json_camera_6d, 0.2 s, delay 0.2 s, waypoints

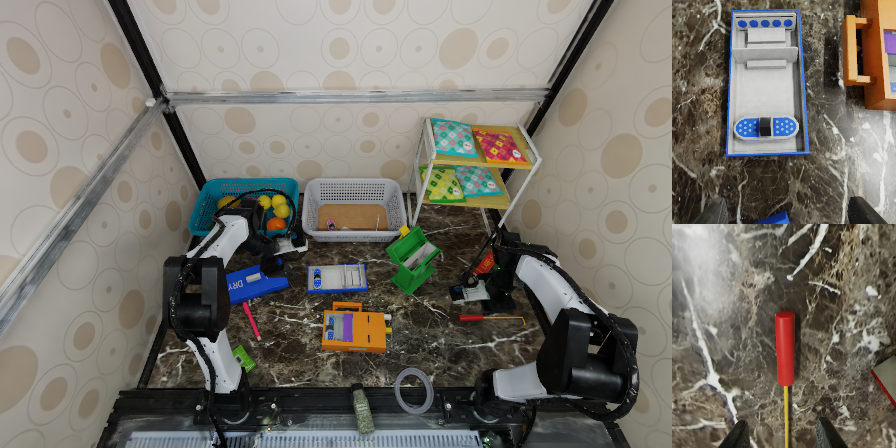R 407 226 827, 0 64 76, -2 -76 64, 39. L -125 119 869, 63 50 59, 1 76 -65, 65. Camera 875, 0 -64 -77
{"right": {"position": [0.407, 0.226, 0.827], "rotation": [-1.000, 0.012, -0.016, -0.020, -0.764, 0.644], "gripper": 0.039}, "left": {"position": [-0.125, 0.119, 0.869], "rotation": [0.773, -0.420, -0.476, 0.011, 0.758, -0.652], "gripper": 0.065}}

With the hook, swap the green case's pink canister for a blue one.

{"right": {"position": [0.409, 0.241, 0.847], "rotation": [-1.000, 0.005, -0.011, -0.011, -0.766, 0.643], "gripper": 0.040}, "left": {"position": [-0.125, 0.119, 0.869], "rotation": [0.770, -0.422, -0.479, 0.014, 0.761, -0.649], "gripper": 0.066}}
